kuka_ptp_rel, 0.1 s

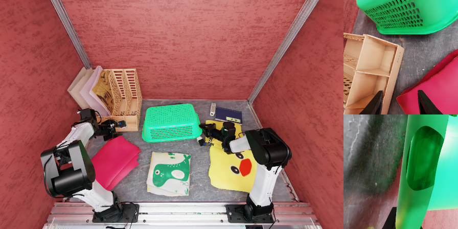R joints 9 119 45 53 -34 -104, 448 -134 63, 66 69 -30, 17 25 95, 10. L joints 23 99 68 -37 35 94, 387 358 112, 50 -41 -76, -87 -31 -40, 46. Camera -54 59 797, 63 -1 -77, 0 -100 1

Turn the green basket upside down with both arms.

R: PTP_REL {A1 0.03, A2 -0.11, A3 0.01, A4 -0.23, A5 0.05, A6 -0.03}
R: GRIP(4.3)
L: PTP_REL {A1 0.94, A2 2.90, A3 4.51, A4 -5.82, A5 -3.27, A6 -3.20}
L: GRIP(46.8)
